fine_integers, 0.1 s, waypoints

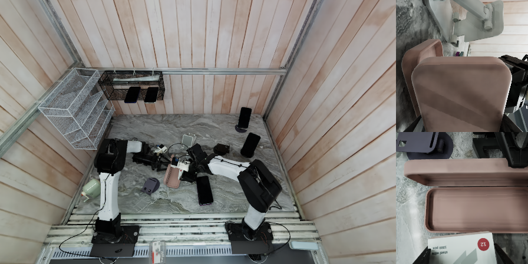R 260 9 73, 10 61 -79, 98 -19 -2, 55. L 326 94 53, -20 -97 -15, -4 -15 99, 67. Camera -128 -63 888, 64 -1 -77, -2 -100 0
25991,916,7336,-20284,-16572,-6786,5518,32567,9351,5309,17133,-1847,-1493,6745

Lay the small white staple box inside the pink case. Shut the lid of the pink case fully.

26105,1063,7748,-20165,-16603,-6992,4454,32492,9268,5418,16771,-1506,-1540,6196
